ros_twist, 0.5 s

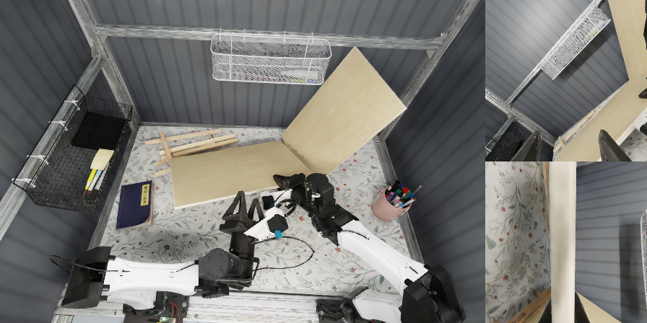R 350 -63 218, 72 59 -37, 42 6 91, 9. L 201 30 360, 99 -7 9, 1 -70 -71, 46. Camera -91 33 953, 57 2 -82, 5 -100 1

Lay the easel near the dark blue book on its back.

right_twist: {linear: {x: -0.067, y: 0.029, z: -0.087}, angular: {x: -0.10, y: -0.06, z: 0.08}}
right_gripper: {position: 0.000}
left_twist: {linear: {x: 0.083, y: -0.067, z: 0.005}, angular: {x: -0.23, y: -0.08, z: 0.02}}
left_gripper: {position: 0.046}
